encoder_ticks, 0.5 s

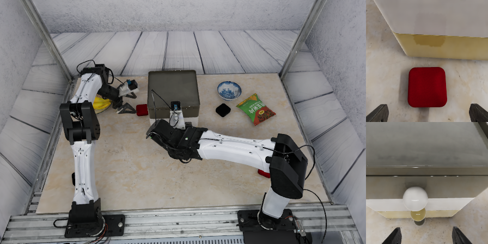R joints 63 99 77 -33 49 44, 303 7 183, 83 -2 -55, 1 -100 6, 53. L joints 2 148 136 -76 44 86, 506 208 67, 6 -70 -71, -100 -9 1, 84. Camera -155 15 867, 57 -3 -82, -4 -100 2
2765,3178,2921,1672,2603,2546,53,2071,3736,3592,1188,2554,3021,84

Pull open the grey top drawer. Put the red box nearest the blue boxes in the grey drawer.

2751,3156,2945,1634,2567,2549,52,2065,3764,3632,1181,2553,3017,84
